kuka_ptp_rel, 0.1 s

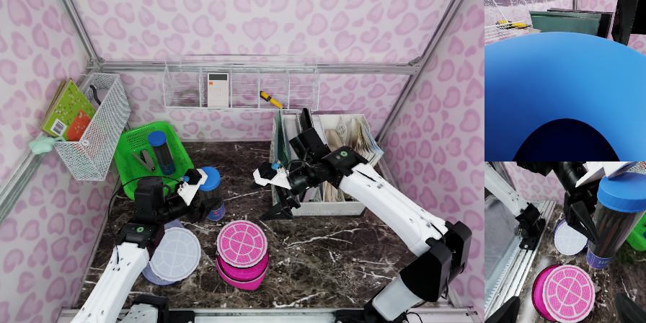R joints 34 94 93 -59 -54 -52, 233 18 300, -20 83 -52, 98 21 -3, 91. L joints -7 55 40 -8 42 17, 288 152 260, 59 -75 -29, -79 -61 -3, 61. Camera -118 60 885, 64 0 -77, 0 -100 -1

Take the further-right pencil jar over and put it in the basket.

R: PTP_REL {A1 -0.29, A2 -2.53, A3 -1.96, A4 1.21, A5 1.36, A6 2.15}
L: PTP_REL {A1 1.30, A2 1.83, A3 0.60, A4 2.34, A5 -4.87, A6 -2.14}
L: GRIP(19.8)
